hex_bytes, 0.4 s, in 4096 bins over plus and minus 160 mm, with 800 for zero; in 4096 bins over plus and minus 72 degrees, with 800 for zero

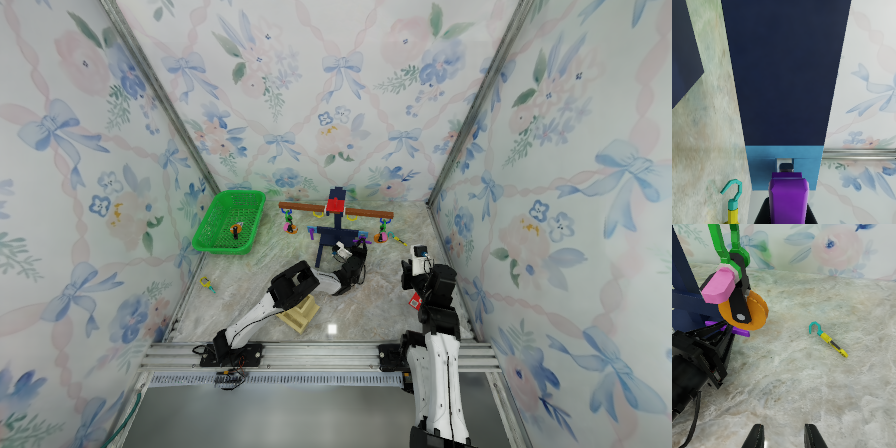R 245 675 369, -15 43 89, 99 0 16, 22. L 116 813 554, 29 -1 96, -1 -100 -1, 13. Camera 898, 0 78 63, 100 0 0

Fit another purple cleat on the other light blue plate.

800800800800800800C0E80F7F88558098127FAFFF
